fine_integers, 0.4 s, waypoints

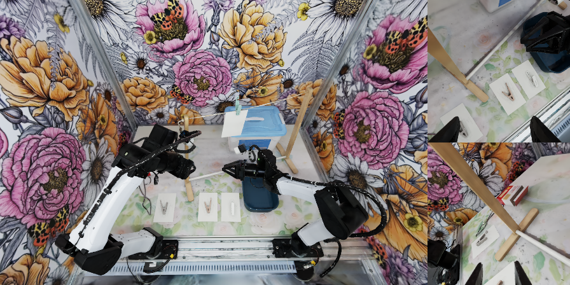R 286 -6 187, 24 95 -20, 76 -31 -57, 30. L 219 154 315, 41 -41 -82, -57 -82 12, 70. Camera -156 55 882, 65 -1 -76, -1 -100 0
28609,-582,18687,-17391,-6436,-8533,2954,21853,15383,31451,26372,-7726,7728,6956

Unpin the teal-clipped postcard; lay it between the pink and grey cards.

30520,-4757,21803,-15834,-8298,-10308,3002,25031,9645,38991,23748,-9464,11589,6998
